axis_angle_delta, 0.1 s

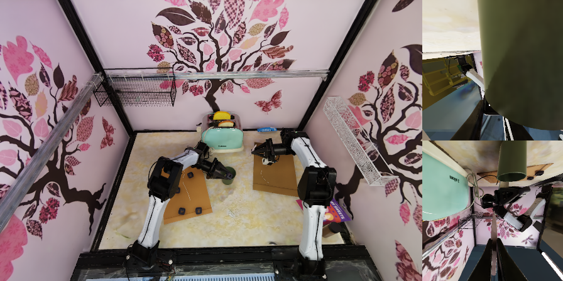R 458 -129 208, -2 98 -22, -100 -2 0, 9. L 369 0 117, -31 -94 -14, 93 -33 14, 30. Camera -85 39 907, 65 5 -76, 8 -100 0

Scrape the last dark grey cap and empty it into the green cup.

right position: 0.0 0.0 0.0; gripper: 0.0
left position: 0.0 0.0 0.2; rotation: -0.29 -0.96 0.02 0.5; gripper: 1.9
